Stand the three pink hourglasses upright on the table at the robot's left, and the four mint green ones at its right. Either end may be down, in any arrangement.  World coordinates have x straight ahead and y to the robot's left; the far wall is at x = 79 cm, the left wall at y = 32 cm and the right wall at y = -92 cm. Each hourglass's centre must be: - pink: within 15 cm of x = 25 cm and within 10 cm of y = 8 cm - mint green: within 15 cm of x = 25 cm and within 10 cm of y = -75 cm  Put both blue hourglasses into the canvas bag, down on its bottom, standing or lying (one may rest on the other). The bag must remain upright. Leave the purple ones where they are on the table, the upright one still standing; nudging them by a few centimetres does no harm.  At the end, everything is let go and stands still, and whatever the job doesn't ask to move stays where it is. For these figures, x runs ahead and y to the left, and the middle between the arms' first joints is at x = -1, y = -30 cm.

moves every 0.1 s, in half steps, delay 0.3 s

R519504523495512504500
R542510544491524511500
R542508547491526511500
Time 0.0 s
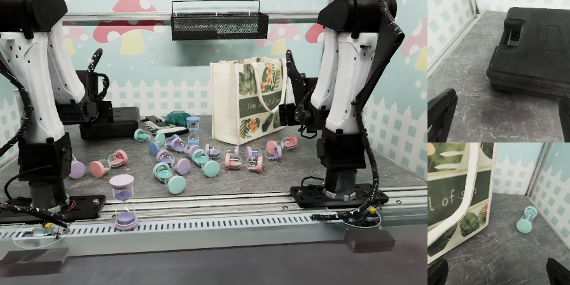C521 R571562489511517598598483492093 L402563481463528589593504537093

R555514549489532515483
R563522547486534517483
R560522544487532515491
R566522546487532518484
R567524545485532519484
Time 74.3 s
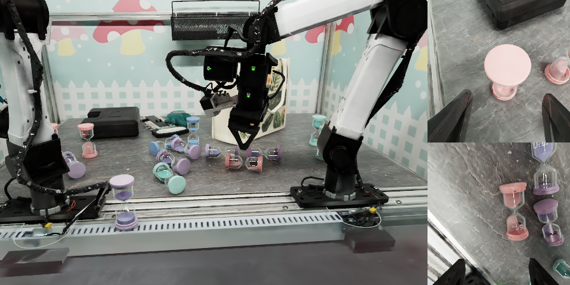C521 R519563418497594533535470589060 L380568450528543586595499470063

R371482500530532568500
R370478502531536571500
R370474502529538574500
R371474500530538577500
R375474498529538579500
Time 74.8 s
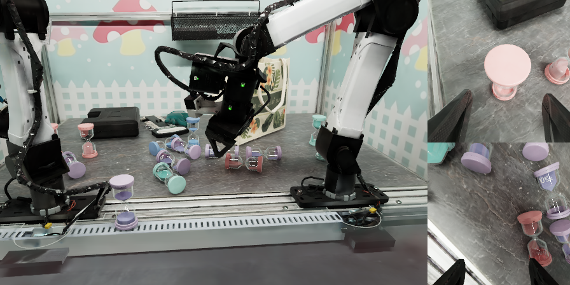C521 R504567414481588544552471580060 L380568450528543586595499470063

R385478497527536578500
R395476498525534574500
R409472501521532567500
R422472504520528562500
R434472506518524557500
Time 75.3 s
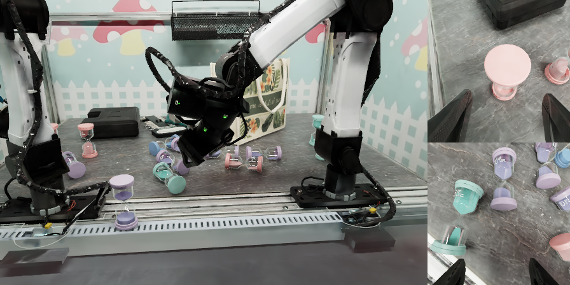C521 R490571410468575557568477569060 L380568450528543586595499470063

R441470506516520553500
R450470506515518547500
R453470506512516544500
R454472504512516539500
R457474503512516539500
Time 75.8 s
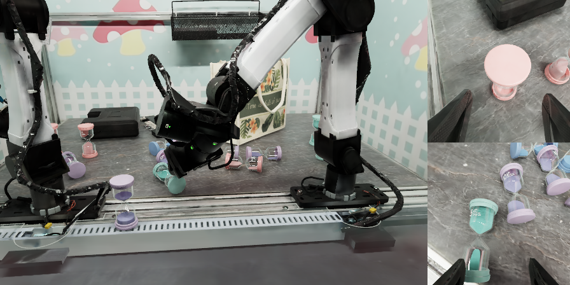C521 R483575409460564566578486561060 L380568450528543586595499470063

R458474501513514537500
R461466503511512536500
R465462505509512533500
R469460506509510528500
R471462507508510526500
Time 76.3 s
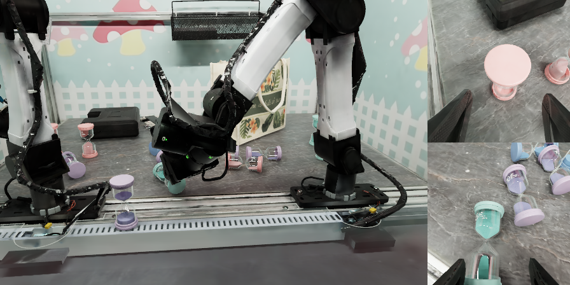C521 R480578408458559569581490558060 L380568450528543586595499470063

R471464507508508526500
R472464505508508526500
R472466505508508523500
R477472503506506517500
R483478502505504512500
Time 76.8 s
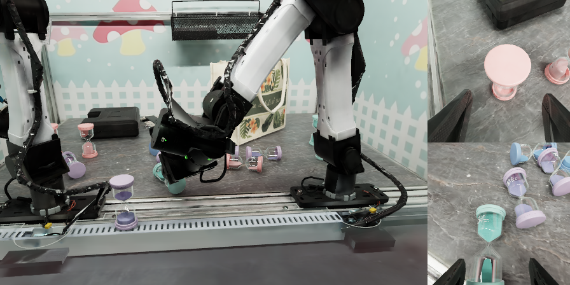C521 R479576408457557570583493556060 L380568450528543586595499470063

R492486502502502508500
R497494501
hold
hold
hold
